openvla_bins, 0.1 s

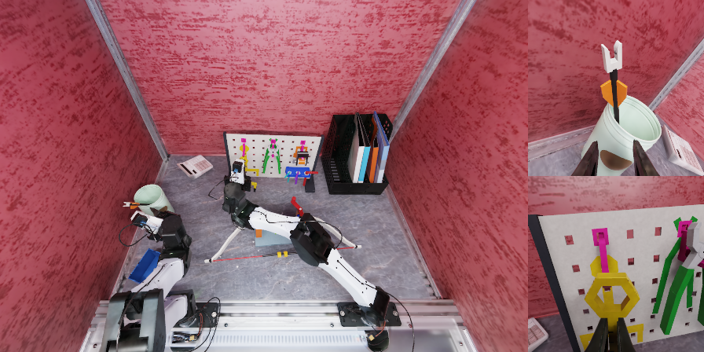R -85 -36 888, 18 -80 57, 98 18 -5, 8. L -404 136 783, -79 -43 44, 53 -83 13, 33. Camera 879, 2 -63 -77

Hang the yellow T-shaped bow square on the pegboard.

127 127 130 128 127 124 0 128 128 128 128 128 128 86
